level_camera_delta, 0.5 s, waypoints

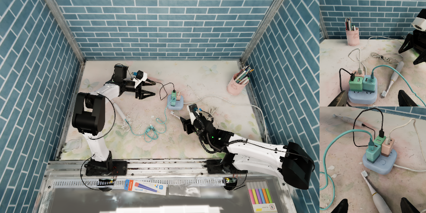R 151 799 391, -36 48 80, 91 -1 42, 64. L -26 738 519, 99 13 -3, -3 -2 -100, 64. Camera 930, 1 87 49, 100 -1 0

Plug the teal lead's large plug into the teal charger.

done
